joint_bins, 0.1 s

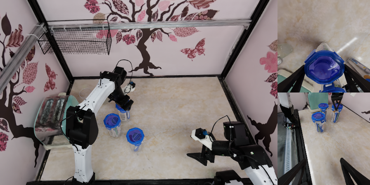R joints 6 35 37 -58 -46 -46, 139 -168 188, 32 75 -58, 92 -39 -1, 83. L joints -19 117 108 -72 5 23, 399 152 147, 12 -13 -98, -67 -74 1, 91. Camera -125 51 882, 64 1 -77, -1 -100 -2

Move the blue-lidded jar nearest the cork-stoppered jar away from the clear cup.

128 128 128 128 128 128 228 128 128 128 128 128 128 255
